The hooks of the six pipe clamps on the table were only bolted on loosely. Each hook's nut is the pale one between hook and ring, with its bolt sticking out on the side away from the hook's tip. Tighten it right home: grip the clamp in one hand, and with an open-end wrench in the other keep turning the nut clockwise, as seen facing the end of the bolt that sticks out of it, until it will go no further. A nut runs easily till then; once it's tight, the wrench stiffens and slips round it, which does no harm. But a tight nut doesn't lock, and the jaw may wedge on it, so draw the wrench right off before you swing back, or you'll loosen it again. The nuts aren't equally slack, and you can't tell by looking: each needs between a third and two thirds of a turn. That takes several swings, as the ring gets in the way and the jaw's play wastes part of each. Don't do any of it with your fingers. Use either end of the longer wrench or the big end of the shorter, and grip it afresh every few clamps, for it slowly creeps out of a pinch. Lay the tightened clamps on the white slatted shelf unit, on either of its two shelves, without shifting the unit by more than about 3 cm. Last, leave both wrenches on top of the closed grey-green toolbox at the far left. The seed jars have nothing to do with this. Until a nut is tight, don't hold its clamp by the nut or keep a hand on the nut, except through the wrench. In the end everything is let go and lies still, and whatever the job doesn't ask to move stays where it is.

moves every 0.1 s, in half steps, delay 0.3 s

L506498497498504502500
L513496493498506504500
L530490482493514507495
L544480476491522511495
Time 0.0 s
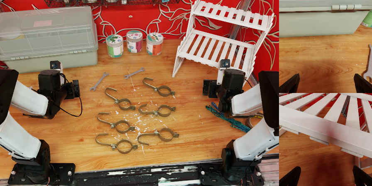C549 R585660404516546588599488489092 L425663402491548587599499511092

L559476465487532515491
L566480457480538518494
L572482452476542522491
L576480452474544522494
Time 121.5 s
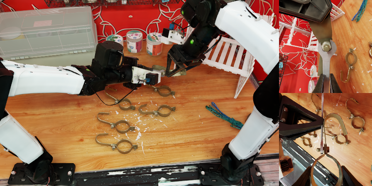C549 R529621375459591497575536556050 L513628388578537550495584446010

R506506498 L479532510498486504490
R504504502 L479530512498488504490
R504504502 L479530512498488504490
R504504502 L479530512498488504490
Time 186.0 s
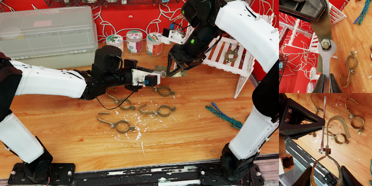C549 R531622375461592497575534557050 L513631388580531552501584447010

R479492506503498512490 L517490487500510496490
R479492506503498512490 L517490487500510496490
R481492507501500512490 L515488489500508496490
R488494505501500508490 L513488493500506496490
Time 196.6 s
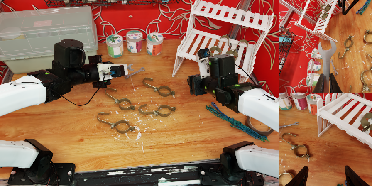C549 R556643392484558580597492525064 L487623384573534559512578439010

R464486495508462503500
R464490493508460503500
R466494493506462502500
R466494493506462504500
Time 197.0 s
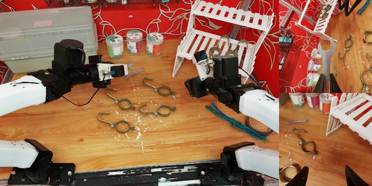C549 R553644390472558576592493540064 L487623384573534559512578439010

R465494491506460504500
R467494491506460504500
R467492491506460502500
R467490491506460502500
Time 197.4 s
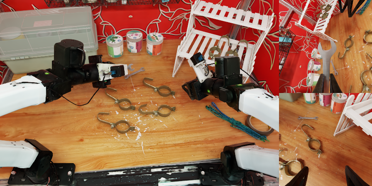C549 R550646389460560570584493553064 L487623384573534559512578439010

R467488491506460502500
R468484493506462504500
R468478495508462505500
R468478495508462505500
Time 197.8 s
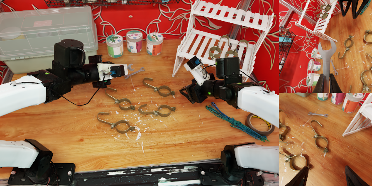C549 R547650387450561561575494566064 L487623384573534559512578439010

R468478493506462504500
R469482491506462504500
R469482491506462504500
R471484490504462504500
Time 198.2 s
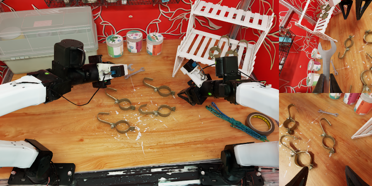C549 R544652386442563552563495577064 L487623384573534559512578439010

R471484490503462506500
R473484490503462506500
R467492485502454506505
R461496481500448506505
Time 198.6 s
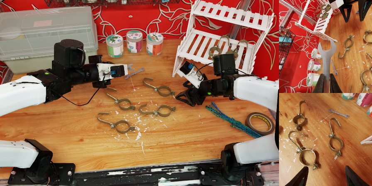C549 R541653384436564543552495585064 L487623384573534559512578439010

R458500478500442506500
R456500472500440506500
R454500468500438506500
R453500464498438506500
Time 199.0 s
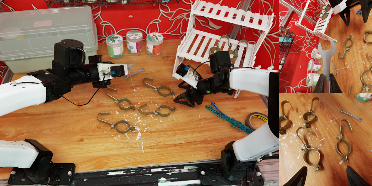C549 R538656384429566527533497595068 L487623384573534559512578439010

R464492469497456508500
R468492469497460508500
R470490469497464510500
R468492475495466510500
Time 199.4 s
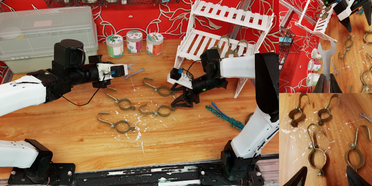C549 R533660382426567506506498600068 L487623384573534559512578439010

R474490478493474509500
R478486478493478509500
R476486480493480509500
R474488480493478509500
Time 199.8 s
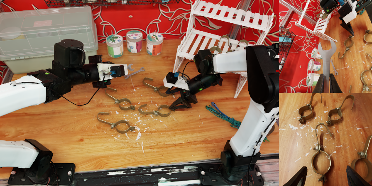C549 R530662379427568494490498599068 L487623384573534559512578439010

R475488482493480507500
R479486482493484507500
R481484484493486507500
R483484485491490507500
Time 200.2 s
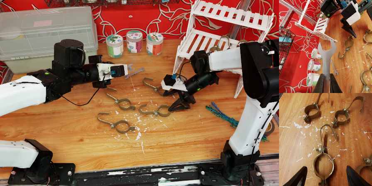C549 R529664378428568488481498598068 L487623384573534559512578439010

R485484487491492507500
R487482487491496507500
R487482489491496507500
R487482491491498507500
